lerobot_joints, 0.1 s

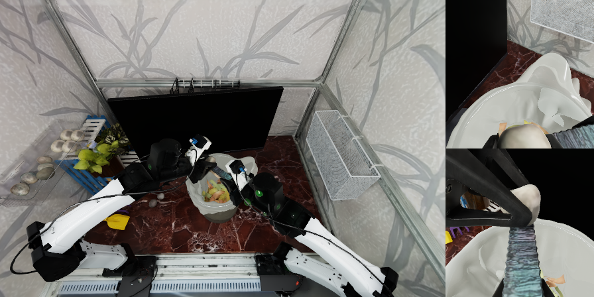R joints 47 47 53 -23 0 0, 212 -79 339, 66 69 -29, 72 -69 0, 23. L joints -49 78 84 -31 6 0, 261 -24 373, 51 -75 -42, -82 -58 4, 38. Camera -122 -65 894, 65 -1 -76, -1 -100 0
{"right_j1.pos": 47.1, "right_j2.pos": 47.3, "right_j3.pos": 53.5, "right_j4.pos": -23.2, "right_j5.pos": 0.0, "right_j6.pos": 0.2, "right_grip.pos": 24, "left_j1.pos": -48.9, "left_j2.pos": 77.9, "left_j3.pos": 83.9, "left_j4.pos": -31.3, "left_j5.pos": 6.2, "left_j6.pos": -0.1, "left_grip.pos": 40}

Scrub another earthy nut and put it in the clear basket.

{"right_j1.pos": 46.8, "right_j2.pos": 47.3, "right_j3.pos": 53.4, "right_j4.pos": -23.2, "right_j5.pos": -0.3, "right_j6.pos": 0.1, "right_grip.pos": 0, "left_j1.pos": -56.9, "left_j2.pos": 79.6, "left_j3.pos": 84.5, "left_j4.pos": -32.8, "left_j5.pos": -1.0, "left_j6.pos": -3.0, "left_grip.pos": 0}
